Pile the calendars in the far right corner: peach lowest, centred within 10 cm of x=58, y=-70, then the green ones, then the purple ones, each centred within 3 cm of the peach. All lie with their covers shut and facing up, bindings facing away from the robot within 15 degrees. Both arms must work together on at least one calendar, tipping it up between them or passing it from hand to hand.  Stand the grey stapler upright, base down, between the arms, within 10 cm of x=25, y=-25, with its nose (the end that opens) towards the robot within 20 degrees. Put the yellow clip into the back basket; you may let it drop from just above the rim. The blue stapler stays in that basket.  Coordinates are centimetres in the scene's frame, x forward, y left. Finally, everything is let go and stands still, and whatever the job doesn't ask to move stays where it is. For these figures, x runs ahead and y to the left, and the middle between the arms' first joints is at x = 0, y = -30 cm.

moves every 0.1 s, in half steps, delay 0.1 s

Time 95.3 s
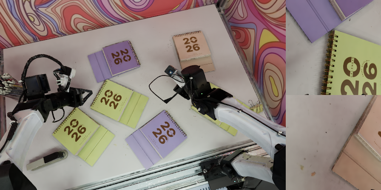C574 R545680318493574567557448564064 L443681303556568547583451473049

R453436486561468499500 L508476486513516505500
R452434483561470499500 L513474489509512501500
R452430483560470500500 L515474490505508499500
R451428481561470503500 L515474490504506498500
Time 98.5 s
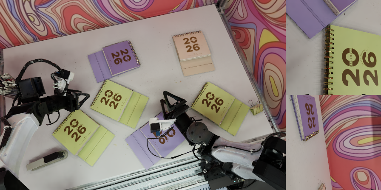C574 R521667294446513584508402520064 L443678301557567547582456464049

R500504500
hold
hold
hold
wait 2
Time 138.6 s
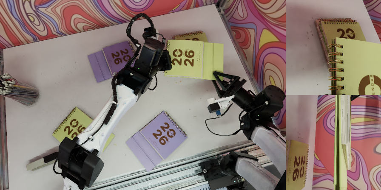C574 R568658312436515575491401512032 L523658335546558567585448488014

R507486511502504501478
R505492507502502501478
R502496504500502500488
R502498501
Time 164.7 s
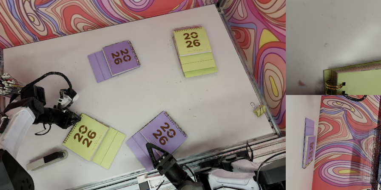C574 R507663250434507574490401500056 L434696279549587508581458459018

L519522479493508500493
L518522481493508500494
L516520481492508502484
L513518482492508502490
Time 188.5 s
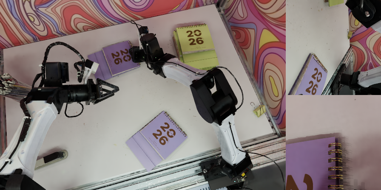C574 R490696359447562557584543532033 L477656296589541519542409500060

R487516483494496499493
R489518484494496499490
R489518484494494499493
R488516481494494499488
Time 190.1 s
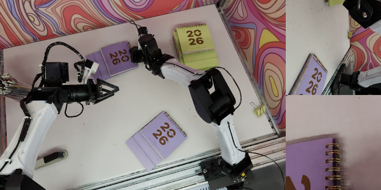C574 R489696359446561558584545531014 L477656296589541519542409500060

R502414489498494496490
R502406489499494497490
R501378494504496500490
R502352504510496503490
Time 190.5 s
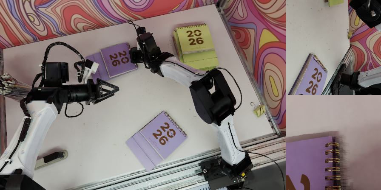C574 R489696356448568552586543529014 L477656296589541519542409500060

R502354513514498508490
R501358522518500513490
R501334531523502516490
R498334536525504517490
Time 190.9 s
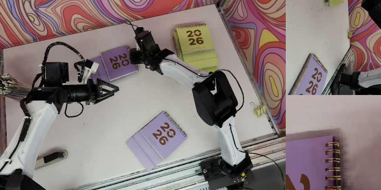C574 R490694352451574546587540529014 L477656296589541519542409500060

R498338538527504518490
R496342542529504522490
R495344544531506523490
R494346545532506524490
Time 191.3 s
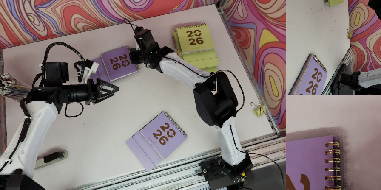C574 R490693351452576544588538529014 L477656296589541519542409500060

R494346545532506524490
R494348545531506525490
R491360543530506524490
R517374533523494520490
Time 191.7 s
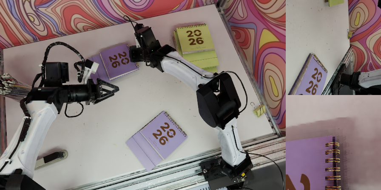C574 R489686352450573546587539531014 L477656296589541519542409500060

R549398524515484514490
R556436512506480506490
R568468496497474501490
R565494476491466495490
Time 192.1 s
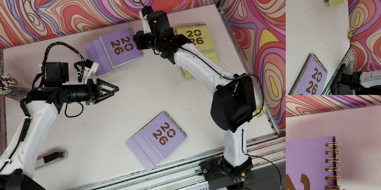C574 R497667358443564552582542538014 L477656296589541519542409500060

R552508466489464496490
R554502460490462497490
R561496459489460498490
R554498460491464499490
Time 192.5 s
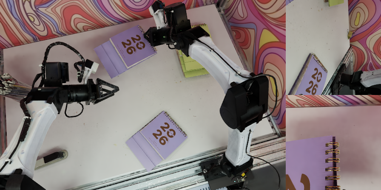C574 R507664358439566544578541548014 L477656296589541519542409500060

R559496458490464501490
R560492457492460502490
R549490457491464504490
R555488458494462506490 L511508516501496487500
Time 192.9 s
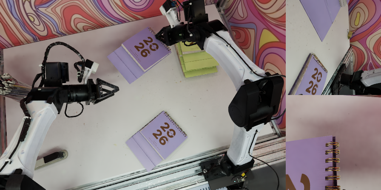C574 R519662356435567534572540557014 L477656296589541519542409500060

R561490455493460508490 L522516534502492473500
R551494453492462509490 L526516539501492470500
R552506454491464511490 L531506550505492464500
R546524453490464513490 L530502559506494462500
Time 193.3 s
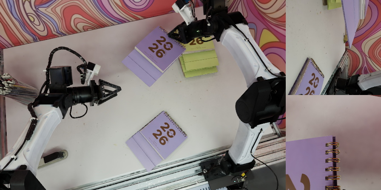C574 R531658355431566528563538567014 L480660298591534523534406503060

R538536451487464514490 L529512557503494463500
R526538455486470512490 L523512548502498469500
R508540463484478511490 L522504541505498473500
R491546467480484511490 L520496537508500475500
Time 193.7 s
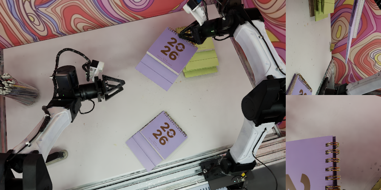C574 R540656353427564523555535576014 L484662305594520527520402504060

R485550470476488509490 L520500530506500478500
R486548473475492511490 L518506525504500481500
R486548476475492511490 L516508521503500483500
R485548478475494511490 L514510520502500485500
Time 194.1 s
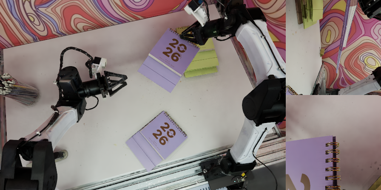C574 R540656352426564521552535578014 L486661309595510529510401502060

R487544479477494507490 L512514519502500485500
R491530483483496506490 L513516517501500487500
R496510486491498504490 L510512515502500489500
R498500492 L506508510502500492500
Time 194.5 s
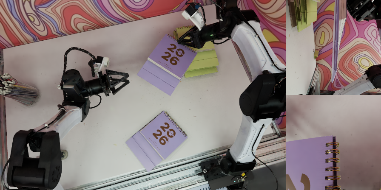C574 R539662350423563513549544575014 L488662311596504529504400502060

R499498497 L502506508
L501508510
L502514508
L502516508
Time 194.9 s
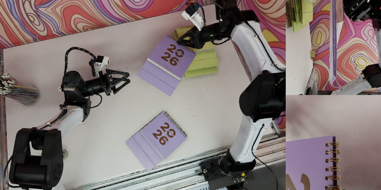C574 R538662350423562512548545575014 L489661312596502529501400501060

L500514507
L500504507
L501494505
L501494503
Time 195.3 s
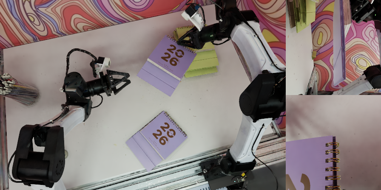C574 R538662349423562512548545575014 L489664312596501529501400502060

hold
hold
hold
L518498506501500503500
L534494509501502505500
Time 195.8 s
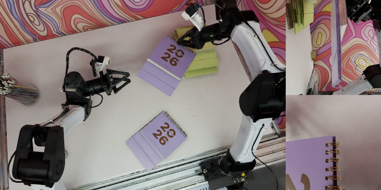C574 R538662349423562512548545575014 L489663313596501529501400501060

L547492514503502506500
L549496515501500505500
L544504516
L540512519495496504500
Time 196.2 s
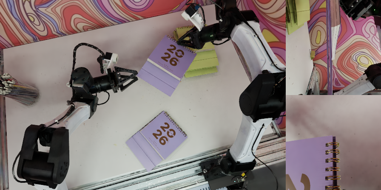C574 R538662349423562512548545575014 L497660314597501526502400497060

L539516521495496504500
L539516521496496502500
L524514514496496502472
L510512511496496502472
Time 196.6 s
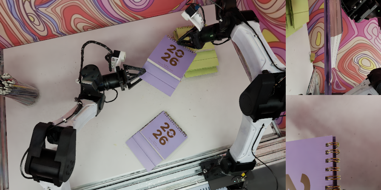C574 R538662349423562512548545575014 L504660316597502526503400497054

L498510508496496502485
L495508509
L496508507
L494506506
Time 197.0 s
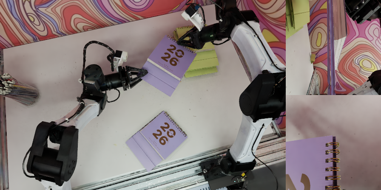C574 R538662349423562512548545575014 L505661316596503526503400498033

L495506504499498502478
L496506502499498502478
L499504502500498500488
hold
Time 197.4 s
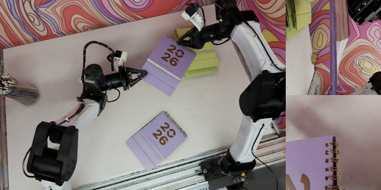C574 R538662349423562512548545575014 L505662316596503527504400499011

hold
hold
hold
R500498500500500500508 L501498498500500500490
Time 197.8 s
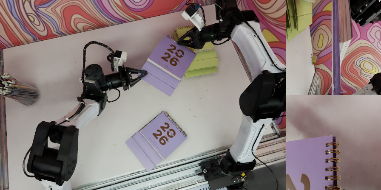C574 R538662349423562512548545575014 L505662317596504527504400499010

L499498497500500500490
L498498499500500500496
hold
hold
R501500503500500500514
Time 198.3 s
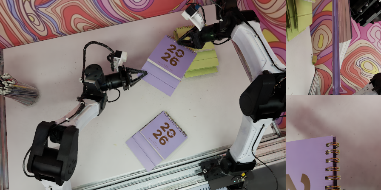C574 R539662349423562512548545575014 L505662317596504527504400499006

R503500506500500500512
R505500507500500500517
R506500510500500500510 L501496498
R509482508500498500506 L501494498
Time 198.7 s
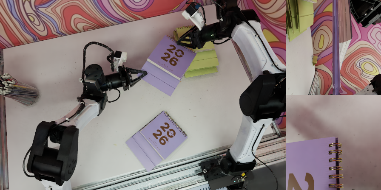C574 R539661350423562513548545575033 L505663317596504528504400500006

R518464506 L501494498
R526446504 L501494498
R533450496493500500500 L501494498
R528480491487498499500 L500494500
